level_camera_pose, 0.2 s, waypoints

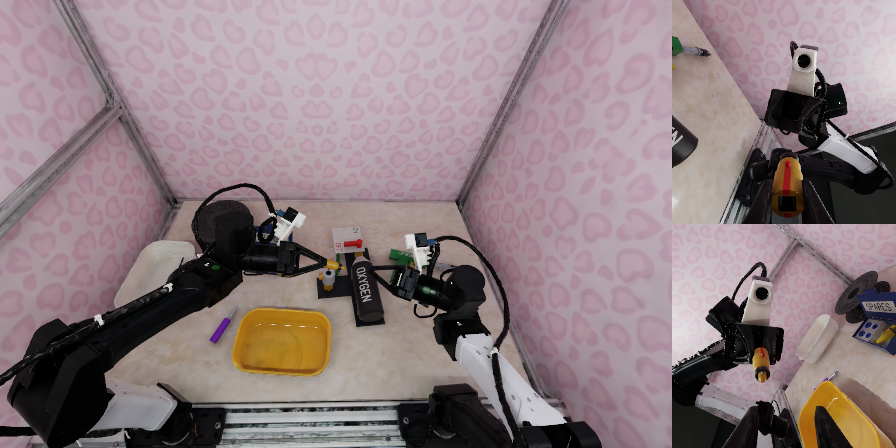R 102 551 353, -93 -4 36, 17 82 55, 38. L -18 531 359, 99 12 1, 11 -89 -44, 20. Camera 828, 2 75 66, 100 -3 0
R525638338407496536517582555038 L496633340599512501511411456020

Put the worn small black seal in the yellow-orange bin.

R517633334404486524507572569038 L496631340599510499509412454000
